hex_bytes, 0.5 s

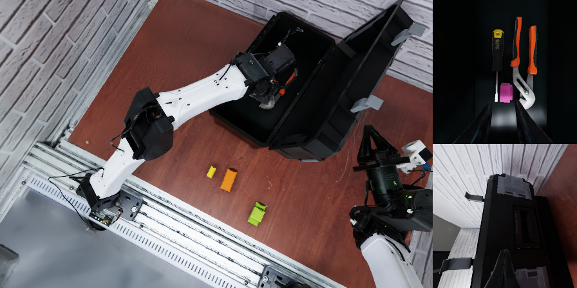R 351 527 152, -13 2 99, 0 100 -2, 0. L 133 685 338, 22 91 36, 83 2 -56, 34. Camera 754, -1 97 22, 100 1 0

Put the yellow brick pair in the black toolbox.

800800800800800800FFF64281C5788257D97CB9AC
